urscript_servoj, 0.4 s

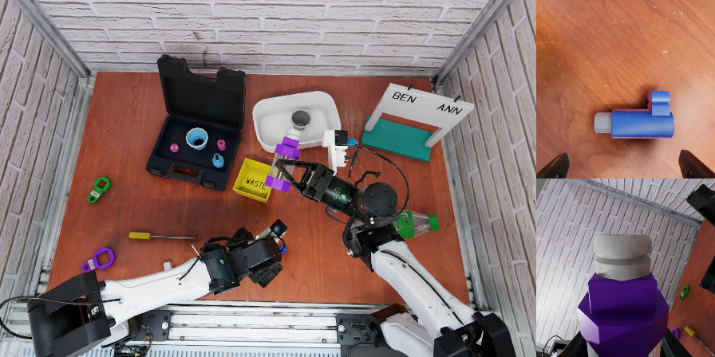R joints 22 75 36 50 -42 78, 312 -59 311, 42 90 13, 34 -3 -94, 46. L joints -64 95 52 -21 -10 -18, 180 -18 47, 33 -31 -89, -70 -71 -1, 88. Camera 67 -30 911, 34 0 -94, 2 -100 1
servoj([0.3864, 1.3129, 0.6304, 0.8737, -0.7390, 1.3664]) # right
rq_move(123) # right
servoj([-1.1207, 1.6602, 0.9055, -0.3655, -0.1728, -0.3177]) # left
rq_move(2) # left

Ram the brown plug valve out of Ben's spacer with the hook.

servoj([0.4256, 1.4250, 0.8719, 0.4124, -0.7016, 1.4709]) # right
rq_move(253) # right
servoj([-1.0696, 1.4967, 0.8838, -0.5243, -0.1775, -0.6570]) # left
rq_move(39) # left
